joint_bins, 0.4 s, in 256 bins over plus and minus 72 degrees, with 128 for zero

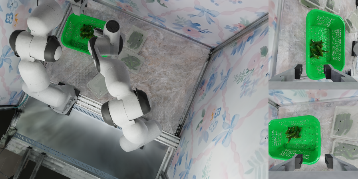R joints 52 19 -12 -114 21 138 65, 462 125 221, -2 22 -98, 10 -97 -22, 47. L joints -1 26 8 -100 -3 108 137, 589 368 215, -30 -3 -96, -95 -10 30, 45. Camera 172 -194 1425, 5 3 -100, 41 -91 -1

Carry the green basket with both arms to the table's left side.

done
